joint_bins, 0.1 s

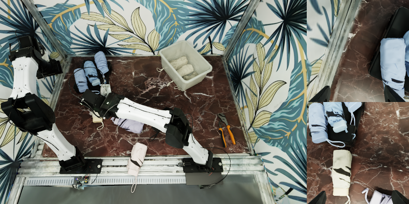R joints 69 127 123 -54 32 55, 281 170 188, 64 23 -73, 14 -97 -18, 85. L joints 20 111 110 -64 1 0, 439 462 201, 40 15 -91, 34 -94 0, 71. Camera -98 -43 881, 47 -2 -88, -1 -100 1

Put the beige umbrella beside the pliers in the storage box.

128 136 125 140 123 118 231 128 128 128 128 128 128 195
